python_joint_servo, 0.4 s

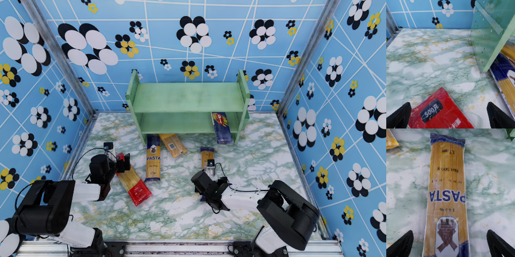R joints 48 88 33 -3 32 37, 278 -131 42, 69 -3 -72, 0 -100 4, 92. L joints 0 89 21 43 -1 -1, 381 301 84, 90 0 -43, 1 -100 2, 93. Camera -115 -54 886, 64 0 -77, 0 -100 0
right.servo_j([0.846, 1.529, 0.572, -0.058, 0.562, 0.650])
right.gripper.move(0.092)
left.servo_j([-0.004, 1.551, 0.364, 0.753, -0.011, -0.026])
left.gripper.move(0.093)

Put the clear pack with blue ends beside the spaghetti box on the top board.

right.servo_j([0.806, 1.689, 0.512, 0.225, 0.529, 0.584])
